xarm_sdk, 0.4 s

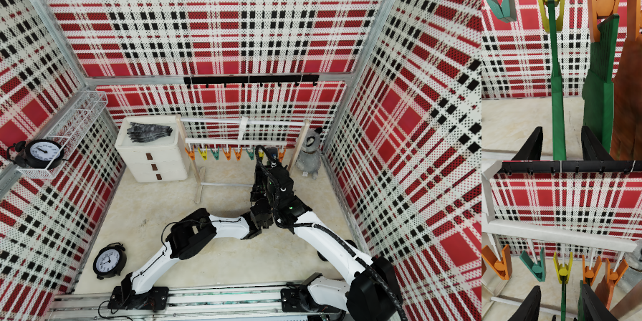R 386 -142 317, 98 16 -12, 16 -99 -1, 40. L 409 -143 169, 100 3 7, 4 -100 -3, 36. Camera -122 -62 885, 67 1 -75, 1 -100 0
right.set_servo_cartesian([385.7, -142.3, 317.0, -175.0, -83.0, 4.0])
right.set_gripper_position(383)
left.set_servo_cartesian([409.4, -143.1, 169.1, -24.1, -85.5, -153.9])
left.set_gripper_position(337)

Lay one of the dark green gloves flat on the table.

right.set_servo_cartesian([385.6, -142.2, 317.0, -174.9, -83.0, 4.0])
right.set_gripper_position(396)
left.set_servo_cartesian([427.4, -140.2, 168.3, -7.5, -85.3, -168.6])
left.set_gripper_position(341)
